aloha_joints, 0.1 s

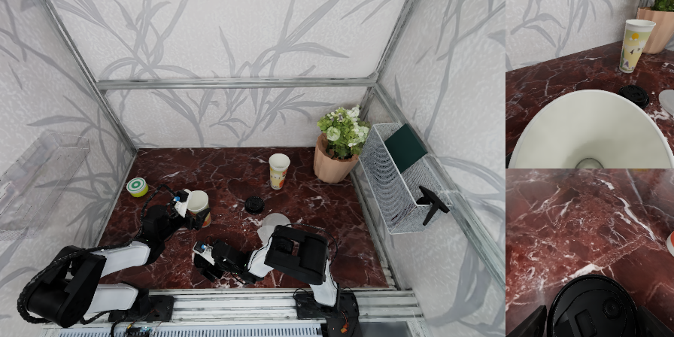R joints 69 112 40 37 2 1, 160 113 21, 32 75 -58, 92 -39 1, 86. L joints -19 77 17 44 16 4, 324 141 137, 78 -57 -27, -59 -81 1, 94. Camera -124 -66 894, 63 0 -77, -2 -100 -1
[-0.332, 1.348, 0.291, 0.772, 0.285, 0.073, 1.00, 1.213, 1.957, 0.692, 0.637, 0.038, 0.024, 0.92]

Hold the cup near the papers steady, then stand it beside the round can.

[-0.332, 1.350, 0.291, 0.774, 0.284, 0.073, 0.95, 1.213, 1.958, 0.692, 0.637, 0.038, 0.024, 0.86]
